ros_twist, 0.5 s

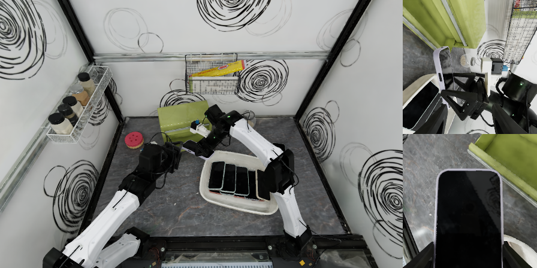R 373 54 173, -1 53 -85, 79 -52 -33, 75. L 313 143 263, 81 -47 -36, 31 -18 93, 52. Camera -126 64 887, 64 -1 -77, -2 -100 0

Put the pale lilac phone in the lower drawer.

right_twist: {linear: {x: 0.000, y: 0.001, z: 0.001}, angular: {x: 0.00, y: -0.01, z: 0.00}}
right_gripper: {position: 0.056}
left_twist: {linear: {x: 0.000, y: 0.000, z: 0.000}, angular: {x: 0.00, y: 0.00, z: 0.00}}
left_gripper: {position: 0.052}
